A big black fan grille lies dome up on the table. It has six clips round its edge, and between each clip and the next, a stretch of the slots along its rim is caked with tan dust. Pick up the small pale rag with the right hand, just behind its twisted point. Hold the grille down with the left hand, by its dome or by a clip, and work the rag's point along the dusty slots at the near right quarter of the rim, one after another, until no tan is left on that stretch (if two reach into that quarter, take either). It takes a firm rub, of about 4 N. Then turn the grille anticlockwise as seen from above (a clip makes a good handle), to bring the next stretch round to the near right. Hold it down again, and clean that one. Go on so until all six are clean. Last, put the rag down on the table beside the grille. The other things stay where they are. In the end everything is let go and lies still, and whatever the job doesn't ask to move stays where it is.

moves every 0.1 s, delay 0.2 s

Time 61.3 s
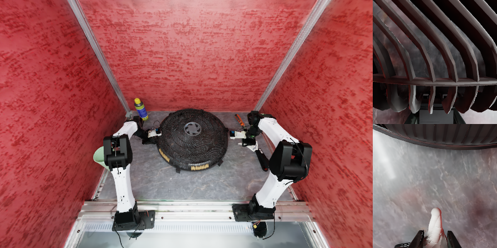C551 R597676350498600500524500597020 L445698368549587508520498402027

R501501497 L502507499
R500501498 L502507499
L502507499
R499498501 L502507499
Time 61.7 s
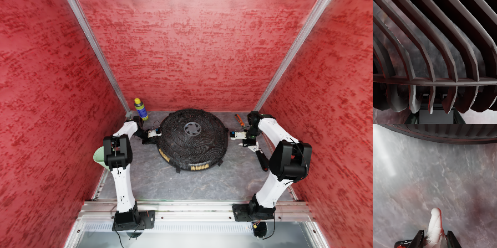C551 R598676349500600499524501597020 L445698368549587508520499402027

R499498501 L502507499
R499498501 L502507499
R499498501 L502507499
R499498501 L502507499
R499498501 L502507499
R499498501 L502507499
R499497501 L502507499
R499497501 L502507499
R499497501 L502507499
R499498501 L502507499
L502507499
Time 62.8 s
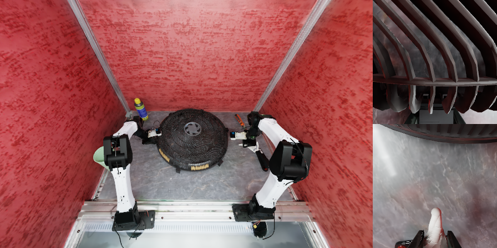C551 R598676349500600499524501597020 L445698368549587508520499402027

L502507499
L502507499
L499500499497494499490
L496493500496489499490
L495494495495482499490
L494495491494476499490
L496496482493473500490
L496497476493472500490
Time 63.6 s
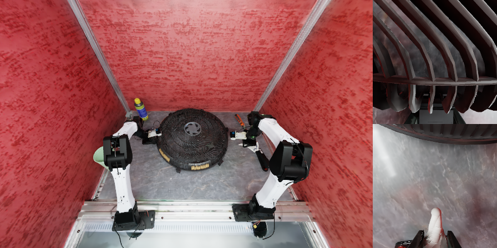C551 R598676349499600500524501597020 L446698367549586511524499403027

L498497467493470501490
L499498461493469501490
L502498458493467501490
L502499458493466502490
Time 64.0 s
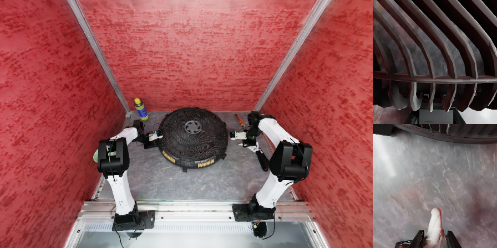C551 R598676349499600500524501597020 L450698358547586520539499408027

L498499468493470502490
L499499470493469502490
L500500469494467502490
L499500470494467502490
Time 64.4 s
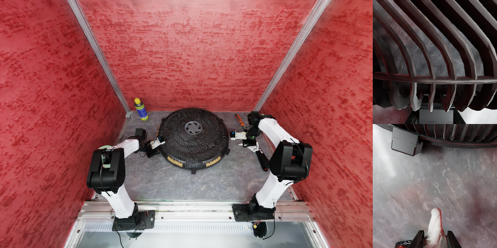C551 R598676349499600500524501597020 L455698347544586527554499416027

L497500475494468502490
L496500481495469502490
L496499480495468502490
L497499479495468502490
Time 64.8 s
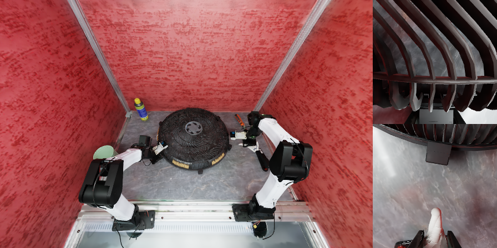C551 R598676350499600500524500597020 L462698338539586533566499425027

L502499477496465501490
L506498475497462501490
L501498479497463501490
L502497482498461501490
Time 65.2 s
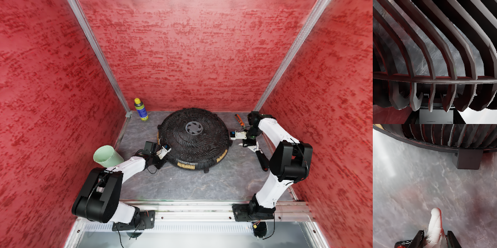C551 R598676350499600500524500597020 L469698329534586538576499435027

L504497485499460501490
L498497489499462500490
L497496492500461500490
L499496493501460500490
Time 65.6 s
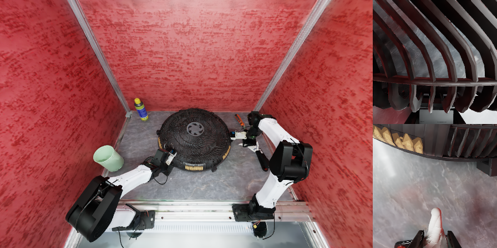C551 R598676350499600500524500597020 L480698321527587541585499447027

L503495493502459499490
L503495497502460499490
L497495503502464499490
L493494506502467499490
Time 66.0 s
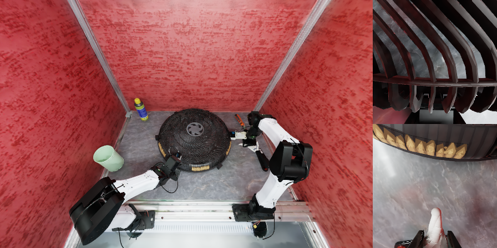C551 R598676350499600500524500597020 L488698315519587545593499462027

L488495506502478499490
L488496505501489500490
L488496504500497501490
L491497501500504501490
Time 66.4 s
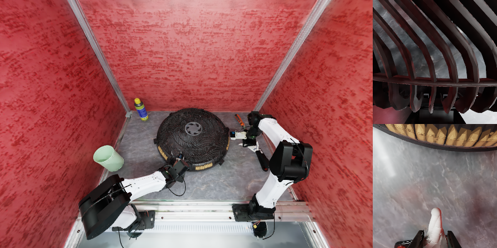C551 R598676350499600500524500597020 L492698314515587547596499471027

L491497502500503502524
L490497502500502502524
L490495503501501502518
L490494506502499502500
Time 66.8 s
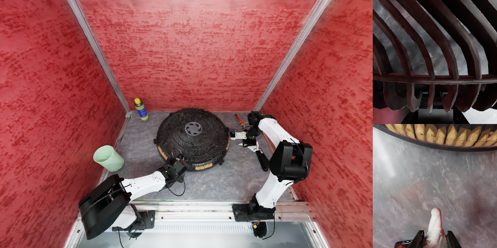C551 R598676350499600500524500597020 L492699313516588544595498468049

L490494507503499502500
L490493507503498502500
L489486501503498501500
L489478496503498501500
